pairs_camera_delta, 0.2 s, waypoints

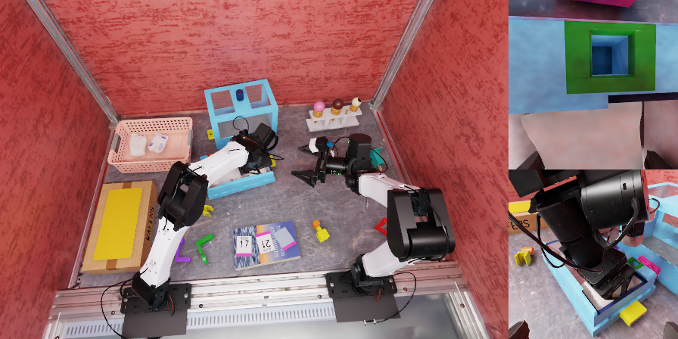R 143 -27 860, -92 -13 36, 31 -82 49, 88. L 3 -19 1015, 7 15 99, 94 -34 -1, 66. Camera 887, -2 -53 -85

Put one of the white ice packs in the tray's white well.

R: position x=-1 y=+0 z=+0 rotation rx=+0.1 ry=+0.3 rz=+0.2 grip=+1 | L: position x=-2 y=-6 z=-10 rotation rx=-0.2 ry=-0.3 rz=+0.2 grip=+1
